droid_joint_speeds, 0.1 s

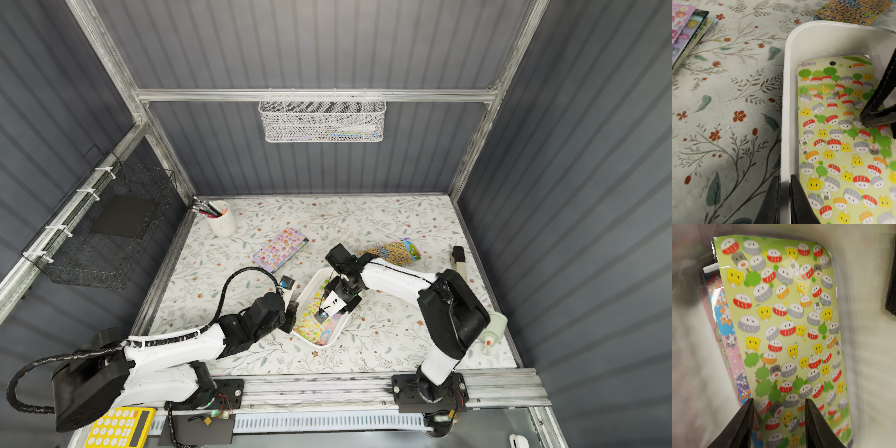R joints 40 97 61 -41 -19 -97, 219 -44 57, -6 39 -92, 66 70 26, 37. L joints -54 70 24 4 -15 -19, 221 73 67, 63 -44 -64, -51 -86 9, 6. Camera -126 -47 876, 64 -1 -77, -2 -100 0

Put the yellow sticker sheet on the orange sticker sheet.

[-0.06, -0.42, -0.47, 0.64, -0.11, -0.26, 0.67, 0.00, 0.00, 0.00, 0.00, 0.00, 0.00, 1.00]
